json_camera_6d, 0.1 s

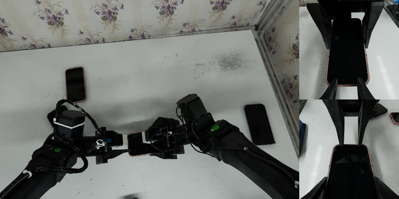R 10 132 667, -77 29 56, -12 -94 33, 75. L -73 142 666, 86 7 50, 11 94 -32, 32. Camera 761, 0 -37 -93
{"right": {"position": [0.010, 0.132, 0.667], "rotation": [-0.623, -0.188, -0.759, -0.116, -0.938, 0.327], "gripper": 0.075}, "left": {"position": [-0.073, 0.142, 0.666], "rotation": [0.497, -0.328, -0.804, 0.108, 0.942, -0.318], "gripper": 0.032}}

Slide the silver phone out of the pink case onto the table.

{"right": {"position": [0.009, 0.137, 0.668], "rotation": [-0.616, -0.206, -0.760, -0.121, -0.929, 0.350], "gripper": 0.055}, "left": {"position": [-0.072, 0.142, 0.656], "rotation": [0.544, -0.360, -0.758, 0.130, 0.928, -0.348], "gripper": 0.032}}
